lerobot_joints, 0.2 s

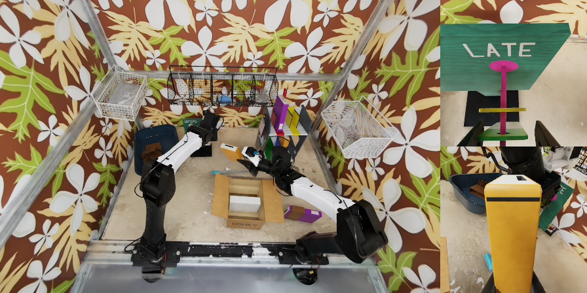R joints 25 79 45 16 -31 -27, 341 -49 222, 52 81 -28, 85 -45 28, 25. L joints -26 117 106 -37 -20 -22, 517 113 191, 71 4 -70, 5 -100 0, 45. Camera -130 44 880, 63 0 -77, 1 -100 1
{"right_j1.pos": 25.0, "right_j2.pos": 79.1, "right_j3.pos": 45.4, "right_j4.pos": 16.1, "right_j5.pos": -30.7, "right_j6.pos": -26.6, "right_grip.pos": 27, "left_j1.pos": -26.2, "left_j2.pos": 116.6, "left_j3.pos": 106.2, "left_j4.pos": -37.0, "left_j5.pos": -20.1, "left_j6.pos": -22.0, "left_grip.pos": 49}

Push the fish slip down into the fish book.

{"right_j1.pos": 25.0, "right_j2.pos": 79.1, "right_j3.pos": 45.4, "right_j4.pos": 16.1, "right_j5.pos": -30.7, "right_j6.pos": -26.6, "right_grip.pos": 0, "left_j1.pos": -26.2, "left_j2.pos": 116.3, "left_j3.pos": 105.4, "left_j4.pos": -36.6, "left_j5.pos": -20.1, "left_j6.pos": -21.9, "left_grip.pos": 39}
